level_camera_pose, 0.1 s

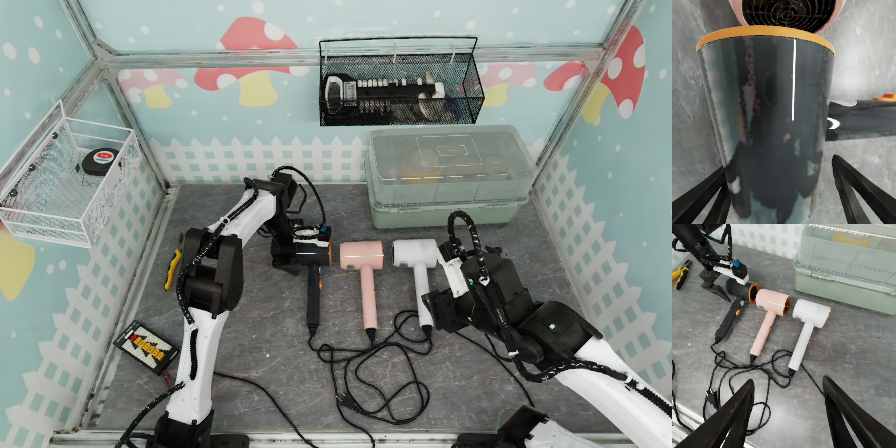R 199 661 358, -27 71 65, 92 0 39, 64. L -107 856 575, 23 97 -2, -2 -2 -100, 93. Camera 893, 0 78 62, 100 0 0
R550665340473571565592500539064 L473714394523597498498498400093

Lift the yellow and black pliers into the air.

R550665340472571565592500539065 L471706395524597498498499400093
